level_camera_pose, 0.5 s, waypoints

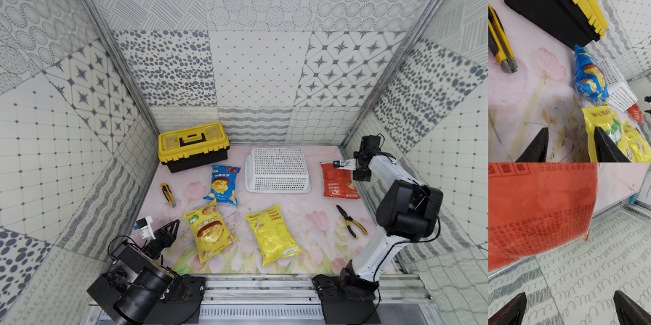R 562 671 508, 45 80 40, 12 -50 86, 87. L -292 725 256, 37 22 90, 68 -73 -10, 48. Camera 799, 0 78 63, 100 0 0
R641668377545580540512450586087 L427681314537522590568427490048

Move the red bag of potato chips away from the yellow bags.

R644672364531588535507461592088 L427681314537522590568427490049
